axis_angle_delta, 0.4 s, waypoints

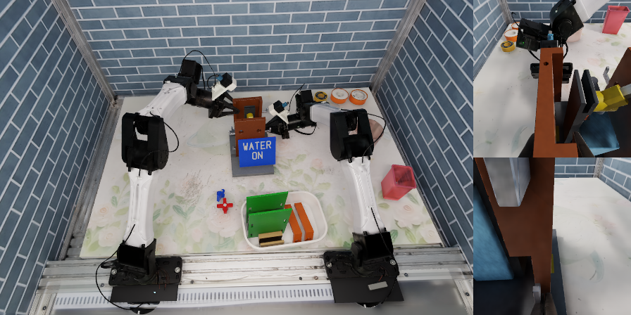R 505 -73 37, -3 96 -26, 100 3 -1, 0. L 497 35 166, 3 -91 -42, -100 -3 -1, 32. Camera -179 35 836, 57 0 -82, -3 -100 -2

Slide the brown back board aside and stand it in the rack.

right position: -0.2 2.0 0.2; rotation: 0.39 -0.60 0.70 0.8
left position: -0.3 1.5 0.0; rotation: -0.39 0.83 0.39 0.3; gripper: 3.1
